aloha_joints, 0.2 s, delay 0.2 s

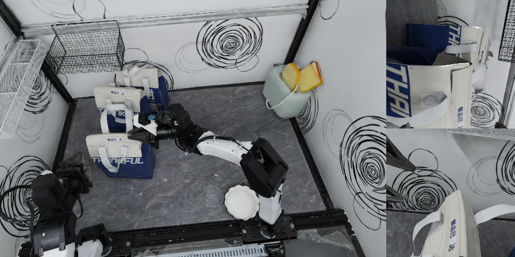R joints 44 106 77 24 -43 -11, 300 154 281, 4 99 -9, 99 -2 12, 15. L joints 10 22 39 -38 11 -86, 220 311 269, 94 -3 -35, 35 -1 94, 64. Camera -138 -33 940, 56 -3 -83, -10 -100 -2
[0.173, 0.387, 0.687, -0.663, 0.188, -1.506, 0.70, 0.769, 1.850, 1.344, 0.411, -0.743, -0.189, 0.16]

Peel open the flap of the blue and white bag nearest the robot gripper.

[0.262, 0.437, 0.686, -0.623, 0.312, -1.458, 0.69, 0.781, 1.802, 1.380, 0.182, -0.605, -0.139, 0.95]
